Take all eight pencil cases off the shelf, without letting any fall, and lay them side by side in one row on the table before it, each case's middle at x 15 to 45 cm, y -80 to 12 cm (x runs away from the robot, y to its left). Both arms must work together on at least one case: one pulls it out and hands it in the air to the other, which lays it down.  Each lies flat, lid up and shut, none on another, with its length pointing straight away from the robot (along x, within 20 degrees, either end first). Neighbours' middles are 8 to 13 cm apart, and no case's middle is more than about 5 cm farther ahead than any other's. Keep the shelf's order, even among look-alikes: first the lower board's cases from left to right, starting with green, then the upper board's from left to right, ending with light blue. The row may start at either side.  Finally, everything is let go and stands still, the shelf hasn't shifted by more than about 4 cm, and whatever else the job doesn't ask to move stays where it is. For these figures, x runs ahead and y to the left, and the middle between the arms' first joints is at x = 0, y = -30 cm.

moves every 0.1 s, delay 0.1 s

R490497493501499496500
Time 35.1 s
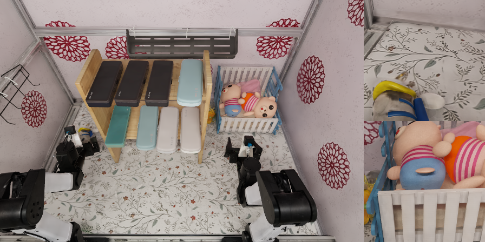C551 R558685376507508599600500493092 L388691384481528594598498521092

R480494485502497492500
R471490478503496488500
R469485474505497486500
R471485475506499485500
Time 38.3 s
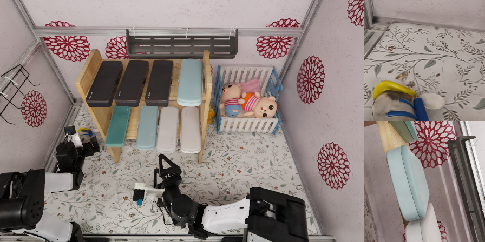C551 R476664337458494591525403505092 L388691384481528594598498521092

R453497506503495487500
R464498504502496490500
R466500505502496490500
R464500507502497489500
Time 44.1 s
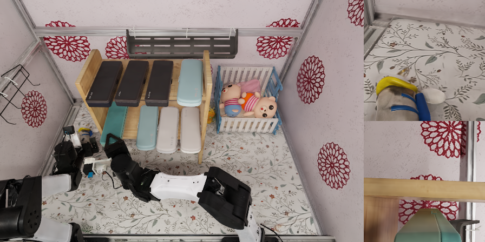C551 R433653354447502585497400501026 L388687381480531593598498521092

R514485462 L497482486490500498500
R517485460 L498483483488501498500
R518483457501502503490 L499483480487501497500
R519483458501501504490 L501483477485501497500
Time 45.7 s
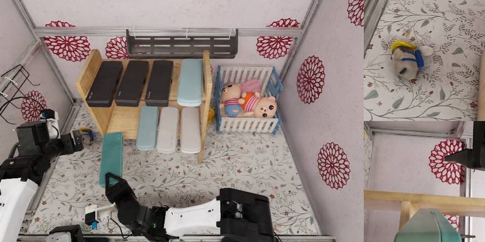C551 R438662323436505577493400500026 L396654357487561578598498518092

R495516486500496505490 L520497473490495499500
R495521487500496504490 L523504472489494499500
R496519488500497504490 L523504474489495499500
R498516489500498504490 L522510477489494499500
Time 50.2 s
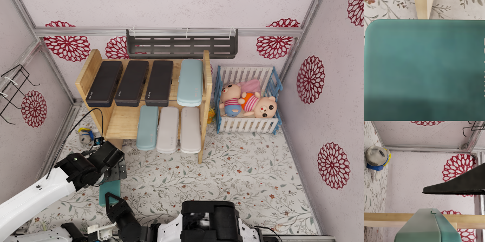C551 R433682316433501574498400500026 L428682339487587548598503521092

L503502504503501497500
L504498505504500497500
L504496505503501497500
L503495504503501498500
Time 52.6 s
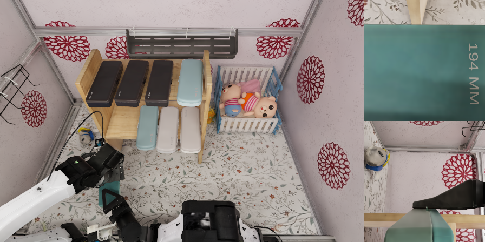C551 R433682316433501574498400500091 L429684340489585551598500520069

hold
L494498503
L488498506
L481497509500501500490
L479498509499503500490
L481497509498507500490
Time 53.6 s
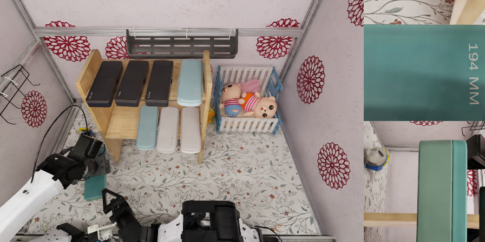C551 R434682316433501574498400500091 L416680344488585552598501520069

R528491515500507501500 L486511500499512498490
R528483522500512502500 L482522496499512498490
R529480526500516502500 L480527495500512498490
R531479529500519500500 L480527497501512498490
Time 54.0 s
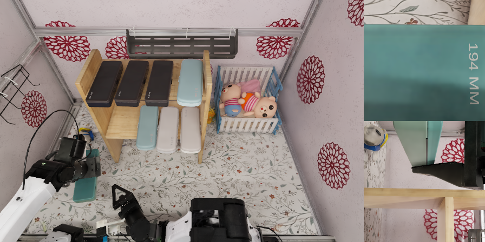C551 R443678321440500580500400500091 L406686342491586550599502515069

R533481530499520498500 L483524501502512498490
R530486527499518496500 L489518505503512498490
R529486528499517496500 L489517506504512498490
R529486529499517496500 L488517506504512497490
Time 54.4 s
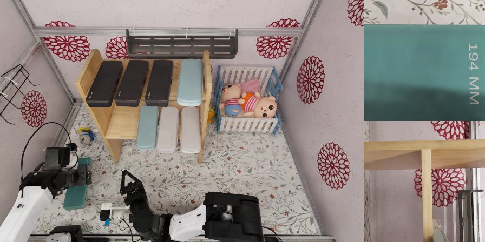C551 R452670329455499589502400500091 L397694340492587549599502511069

R528484529499516496500 L487517506504511498490
R527481530499516497500 L487522506504511498490
R525480531499515497500 L488527506504511498490
R517487523499511497500 L493520507504509498490
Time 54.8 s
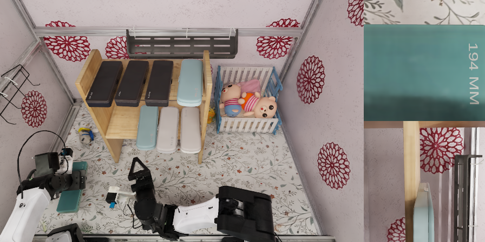C551 R459665337469500595501400500091 L391701338494587548600502508069

R512495526499508496500 L498520509505509498490
R507500531499506496500 L501520512507508498490
R504502525500504497500 L502517510506507498490
R498505526500501497500 L503516509505505498490
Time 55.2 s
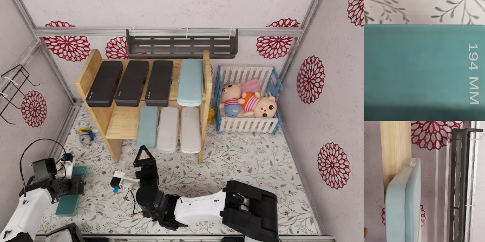C551 R466660348481500598502400500091 L388711337497588547600502504069

R492512523499498496500 L503510512506504498490
R489513523499497496500 L503512510506503498490
R490511521499497497500 L504512508504503497490
R490510517500497497500 L504508507504503497490
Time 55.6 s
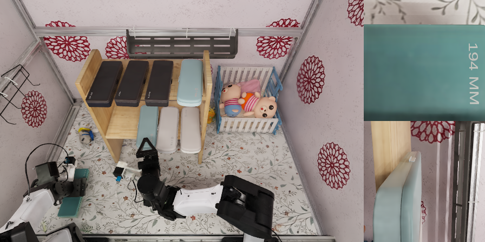C551 R466662355482500598501400500091 L388715338497587549600502503069

R490509514500497498500 L504505508504503497490
R490509512500497498500 L504504507504503497490
R492508512500498497500 L505505505504503497490
R492507511500498498500 L505506504503503497490
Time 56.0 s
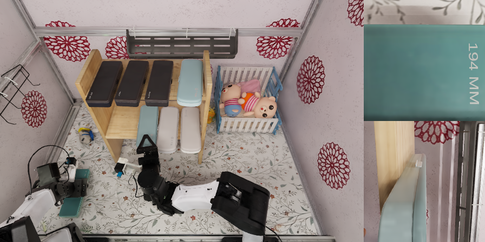C551 R465664358481500598501400500091 L388717339497587550600502502069

R492507511500498497500 L505506504503502497490
R492507511500498497500 L505505505503502497490
R493507509500498497500 L505504504503502497490
R493507506500498497500 L505502504503502497490
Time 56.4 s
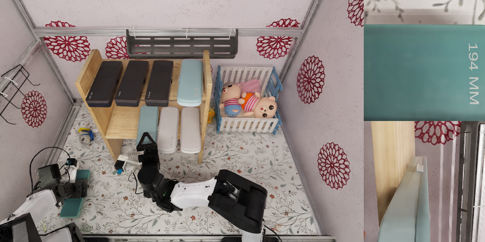C551 R464664360481500598501400500091 L388718339497586550600503502069

R494506504499498497500 L505501504502502497490
R494506503499498497500 L506501503502502497490
R494506503499498497500 L506501503502502497490
R495507503499498497500 L505501503502502497490
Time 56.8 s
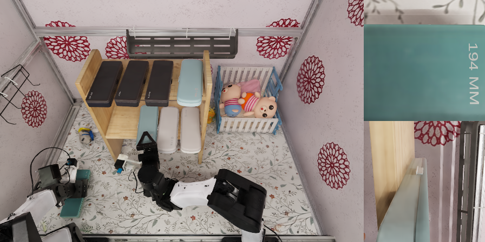C551 R464664361481500598502400500091 L388718340497586551600502502069

R495507503499499497500 L504501502501502497490
R497507502499499496500 L503500501
R498505501
hold
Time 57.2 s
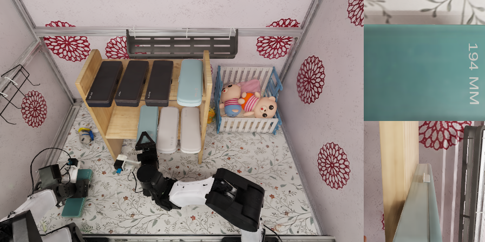C551 R463666362479501598500400501091 L389719340500585552600499500069

hold
hold
hold
R501500500500501500460 L499500500500500501524
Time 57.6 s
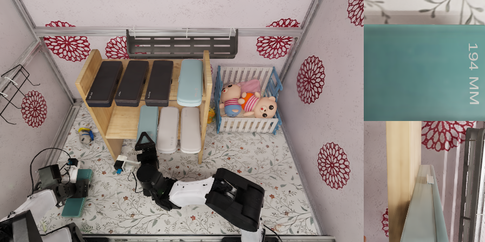C551 R463666362479502598498400501091 L389719340501585552600499500069

R501499500500501501460 L499499500500500501524
R500499500500500501460 L499499500500499500520
R500500500500500501460
R500500500500500501460
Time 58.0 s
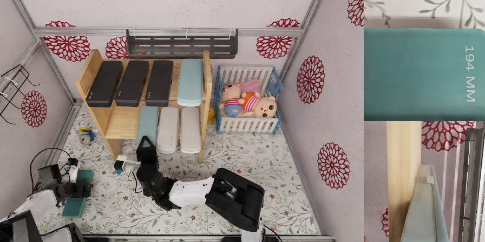C551 R463666362479502598498400501022 L389719340501585552600500500091

R500500500500500501478
R500500500500500501482
R500500500500500500482
R500500500500500500482
L499495500
L499490500
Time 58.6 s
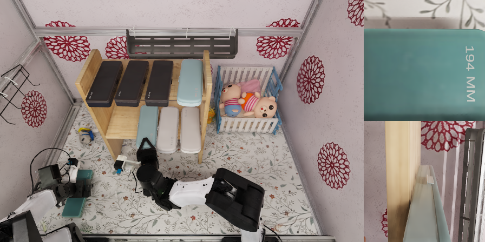C551 R462666362479501598498400501019 L389719340501585552600499500091

L498483500
L498477501
R500488498 L498472499
R500475497 L499469497
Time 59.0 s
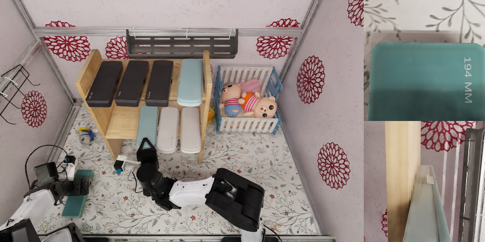C551 R462666362479501598498400501019 L388711341499584554600501501091

R501463492 L503467495
R503452487 L507467494497500499500
R505452475502500503490 L515468492496498498500
R505461465502501503490 L520468490495497498500
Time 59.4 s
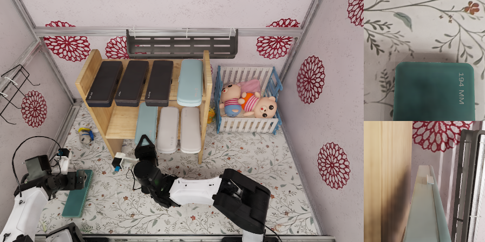C551 R462657360479502598497400502019 L388699342498583556600501502091

R504475456 L524467490495495498500
R506483454 L523467489495492498500
R510488468 L515479490495492498500
R512491468500501500490 L512482490495491499500
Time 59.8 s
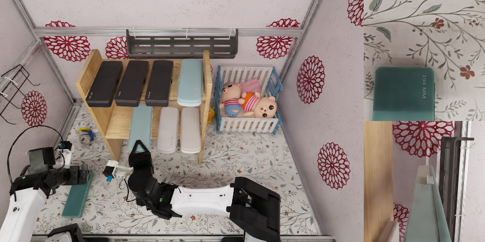C551 R460652348476501597498400501019 L396688342499583556600500501091

R511493465500499501490 L512482491495490499500
R510494463 L513479493496492500500
R506497458500495502490 L513476495498492500500
R505501458500494502490 L512478495497491501500
